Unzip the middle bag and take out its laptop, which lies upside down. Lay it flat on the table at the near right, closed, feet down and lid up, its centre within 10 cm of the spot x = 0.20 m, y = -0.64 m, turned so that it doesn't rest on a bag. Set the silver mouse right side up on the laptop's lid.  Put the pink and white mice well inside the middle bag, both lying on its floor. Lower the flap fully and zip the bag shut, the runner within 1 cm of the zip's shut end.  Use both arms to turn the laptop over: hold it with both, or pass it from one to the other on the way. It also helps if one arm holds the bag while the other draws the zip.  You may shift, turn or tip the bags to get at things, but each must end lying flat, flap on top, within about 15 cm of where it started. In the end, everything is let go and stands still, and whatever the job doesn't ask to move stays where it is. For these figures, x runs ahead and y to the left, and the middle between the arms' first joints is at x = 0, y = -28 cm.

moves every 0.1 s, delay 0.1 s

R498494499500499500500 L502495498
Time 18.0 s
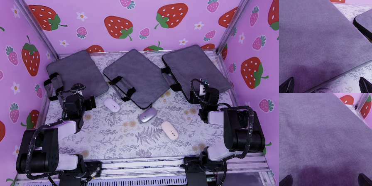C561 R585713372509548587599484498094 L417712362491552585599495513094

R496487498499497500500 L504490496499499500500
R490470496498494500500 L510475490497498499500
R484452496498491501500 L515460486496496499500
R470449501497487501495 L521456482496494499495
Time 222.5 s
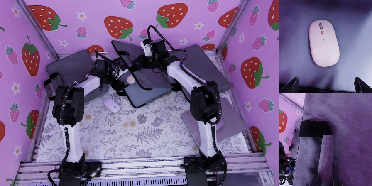C561 R491683399426554542568562540020 L471717393561569538556497417081

R498503496 L469480496501498498500
R498503496 L468480496501498498500
R498503496 L469479498502497498500
R498503496 L472480499502497499500
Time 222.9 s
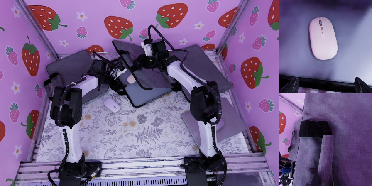C561 R491683399427554542568561540020 L469716392561569538555497417081

R498503496 L475481500502497498500
R498503497 L476483501502498498500
R500503497 L476484501502497498500
R500503498 L476484501502497499500
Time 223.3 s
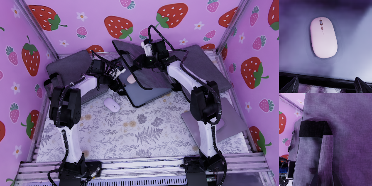C561 R491683399427554542568561540020 L468715391561569538555497417081

R501503498 L479485502502497499500
R501503498 L488489502
R500503498 L497497499
R500502498 L501503497
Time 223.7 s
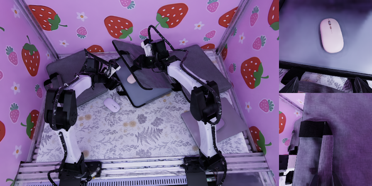C561 R491683399427554542568561540020 L462710392561567542558499418081

R500502499 L501504498
R501502499 L501503499
R501502499
R500502499
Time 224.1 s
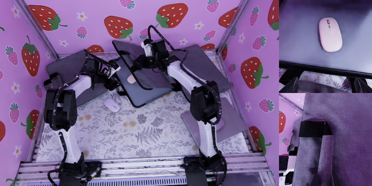C561 R491683399427554542568561540020 L462711391561568541557498418081

R500502499
R500502499
R500502499
R500502499
R500502499
R500502499
R500502499 L499500498500496500500
L498500496500492500500
L497496490500480500500
L496486490502470500500
L497476491505462500500
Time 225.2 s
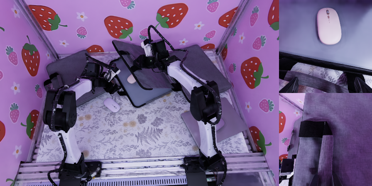C561 R491683399427554542568561540020 L462715386557571542564494424081

L495472496507457500500
L490475498507453500500
L485479497506451500500
L483481495506450500500
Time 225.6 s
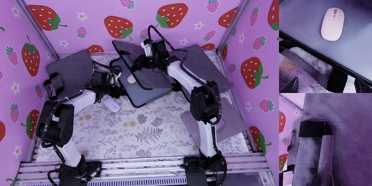C561 R491683399427554542568561540020 L464711378537571559586497449081

L481481493506449500500
L479482491506449500500
L477484487505449500500
L475487484504450501500
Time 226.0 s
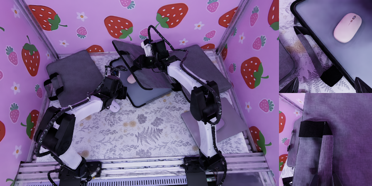C561 R491683399427554542568561540020 L465708373510570570599499487081

L476486485504452502500
L477485487505456502500
L477492485504459503500
L476504476502458505500
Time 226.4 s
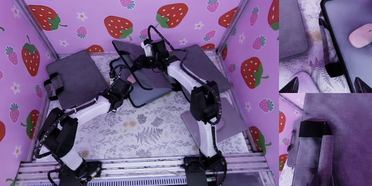C561 R491683399427554542568561540020 L464704368484569570597497525081

L476510470501457506500
L478517465501459506500
L476522462502461506500
L475519467503469507500
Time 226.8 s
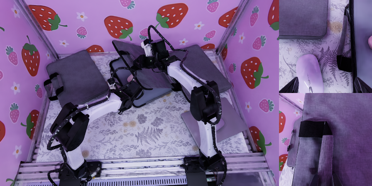C561 R491683399427554542568561540020 L463708359460571558582498558081

L478513475503476507500
L483501487504484507500
L487495495505490506500
L490493499504495507500
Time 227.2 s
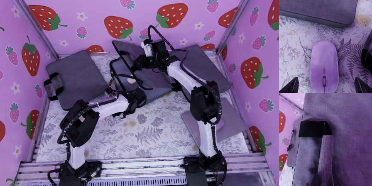C561 R491683399427554542568561540020 L460714352448571548567499574081

L491494500503498507500
L491494500502499508500
L492494501502499508500
L493495501502499507500
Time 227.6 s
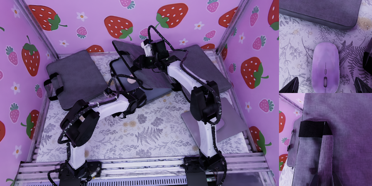C561 R491684399427554542568561540020 L460714352446570548565498576081

L495496501501500505500
L497498500500500503500
hold
hold
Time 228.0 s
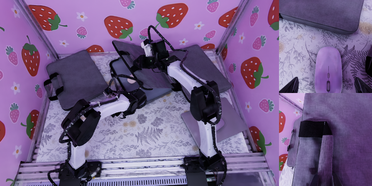C561 R491684399427554542568561540020 L458713352442566548564501577081

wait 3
L500509502
L499516505499500500500
L497526507
L496533509500499500500
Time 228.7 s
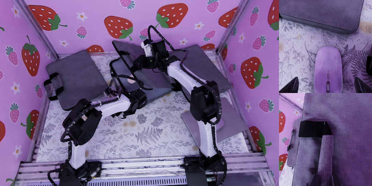C561 R491684399427554542568561540020 L458715352442566548564501576081

L495534507
L494532506
L496523504
L497515504502500498500
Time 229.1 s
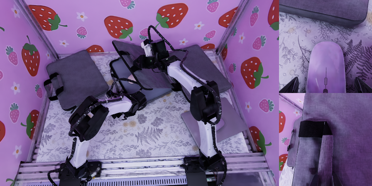C561 R491684399427554542568561540020 L458724353441566547564502577081

L497507503
L496503501
L495501500500500500495
L495501499499500500495
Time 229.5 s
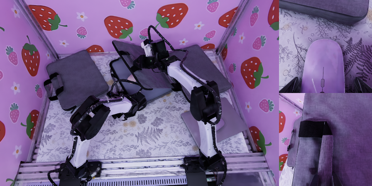C561 R491684399427554542568561540020 L458726354442566548564500577080

L495501499499500500490
L495501499499500500490
L495501499499500500490
L495501499499500500495
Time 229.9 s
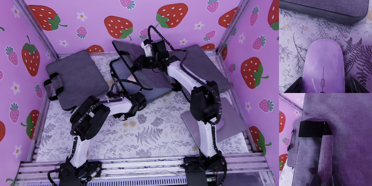C561 R491684399427554542568561540020 L458726354442566548564500577067

L496501500
hold
hold
L501498500
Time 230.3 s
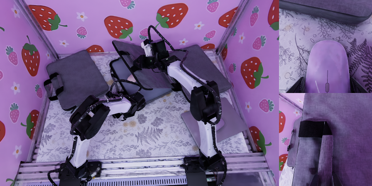C561 R491684399427554542568561540020 L456727354441566547564502577064

L501498500501500499495
L501498500501500499495
L501498500501500499490
L501498500500500499490
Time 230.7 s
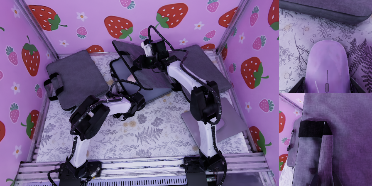C561 R491684399427554542568561540020 L456727354442566547564501577059

L501498500500500500490
L501498500500500500495
L501498500500500500495
L501498500500500500495
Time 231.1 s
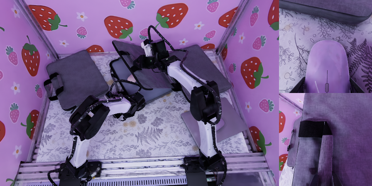C561 R491684399427554542568561540020 L456727354442566547564501577058

L501498500500500500505
L501498500
hold
hold
L501499501
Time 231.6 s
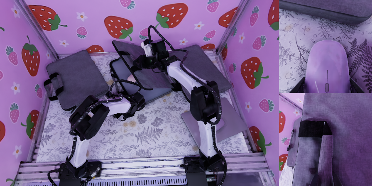C561 R491684399427554542568561540020 L456727354442566547564502577058

L502499502
L502499502
hold
hold
